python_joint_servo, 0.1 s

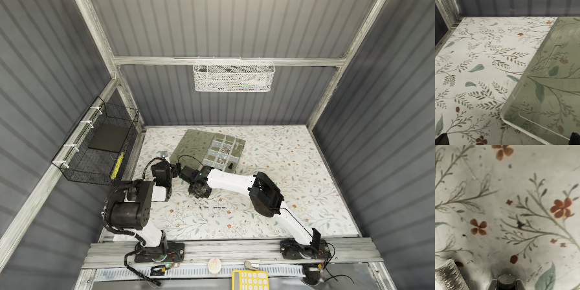R joints 62 141 118 -53 6 79, 262 157 18, 19 16 -97, -28 -94 -21, 13. L joints -2 93 25 43 -13 0, 399 326 81, 89 19 -42, 16 -98 -9, 94. Camera -129 71 877, 63 -1 -77, -2 -100 0
right.servo_j([1.081, 2.460, 2.059, -0.928, 0.105, 1.375])
right.gripper.move(0.013)
left.servo_j([-0.039, 1.622, 0.436, 0.755, -0.224, -0.005])
left.gripper.move(0.094)

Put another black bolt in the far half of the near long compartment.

right.servo_j([1.047, 2.408, 2.197, -1.111, 0.117, 1.351])
right.gripper.move(0.000)
